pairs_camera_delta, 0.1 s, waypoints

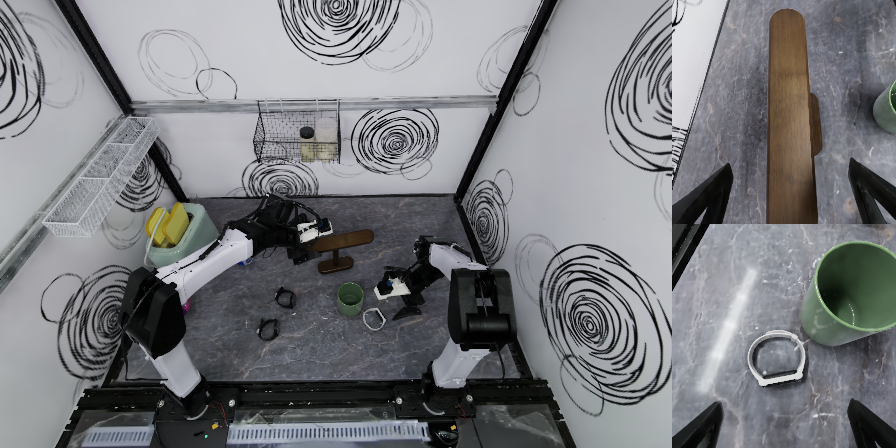R 158 231 858, -58 65 49, -32 -74 60, 92. L -65 52 864, 58 16 80, 23 91 -34, 86. Camera 882, 0 -65 -76

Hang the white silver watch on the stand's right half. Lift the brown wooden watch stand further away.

R: position x=-5 y=+2 z=-12 rotation rx=-2.9 ry=-1.9 rz=+0.5 | L: position x=+1 y=-1 z=+0 rotation rx=+0.1 ry=-0.5 rz=-0.4 grip=-1
